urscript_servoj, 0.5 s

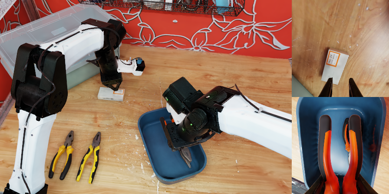R joints 48 92 67 -50 1 21, 233 -58 109, 19 17 -97, 45 -89 -7, 46. L joints -15 128 112 -67 4 57, 443 176 82, 8 -9 -99, -95 -31 -5, 28. Camera -109 1 724, 62 7 -78, 13 -99 1
servoj([0.8349, 1.6066, 1.1732, -0.8805, 0.0188, 0.3591]) # right
rq_move(133) # right
servoj([-0.2572, 2.2415, 1.9500, -1.1660, 0.0729, 0.9997]) # left
rq_move(181) # left

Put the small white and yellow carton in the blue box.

servoj([0.8856, 1.6886, 1.2544, -0.8700, 0.0572, 0.4216]) # right
rq_move(249) # right
servoj([-0.2453, 2.3918, 2.1801, -1.3148, 0.1237, 1.1804]) # left
rq_move(180) # left
